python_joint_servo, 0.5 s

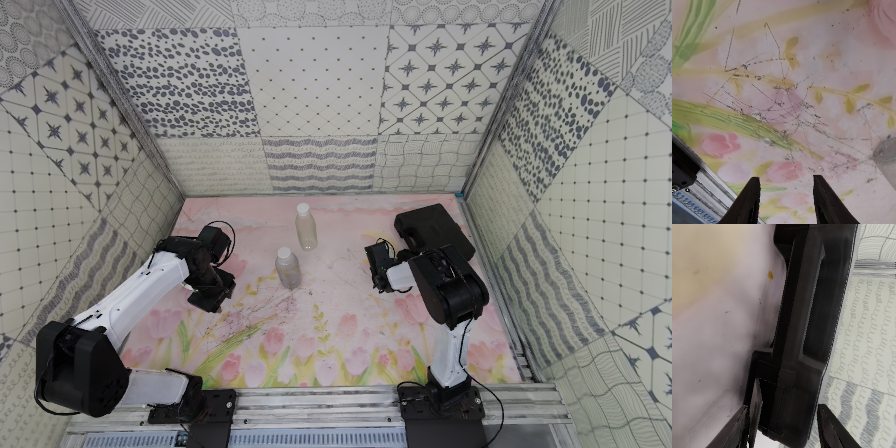R joints 21 110 46 6 59 -39, 388 -309 49, 56 -70 -43, 30 -31 90, 46. L joints -16 78 61 -71 -1 -79, 220 249 132, 1 -1 -100, 90 -43 1, 36. Camera -129 -58 879, 63 0 -77, -1 -100 -1
right.servo_j([0.360, 1.912, 0.811, 0.113, 1.036, -0.685])
right.gripper.move(0.046)
left.servo_j([-0.273, 1.370, 1.068, -1.236, -0.013, -1.387])
left.gripper.move(0.036)

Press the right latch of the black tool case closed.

right.servo_j([0.357, 1.863, 0.794, 0.135, 1.045, -0.714])
left.gripper.move(0.037)
